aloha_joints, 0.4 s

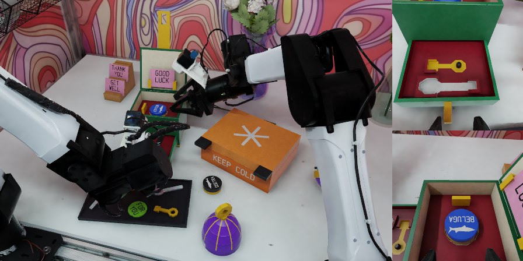R joints 31 130 96 -15 -55 -44, 391 88 103, -9 90 -43, 99 11 1, 44. L joints -71 84 30 -11 -54 -63, 217 107 58, 84 6 -53, 10 -99 4, 25. Camera -243 -130 566, 74 20 -64, 26 -97 0
[-1.241, 1.474, 0.528, -0.192, -0.950, -1.092, 0.27, 0.544, 2.272, 1.670, -0.264, -0.969, -0.770, 0.48]

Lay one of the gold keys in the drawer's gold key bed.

[-1.232, 1.276, 0.452, -0.213, -0.804, -0.768, 0.29, 0.545, 2.276, 1.677, -0.291, -0.958, -0.773, 0.49]
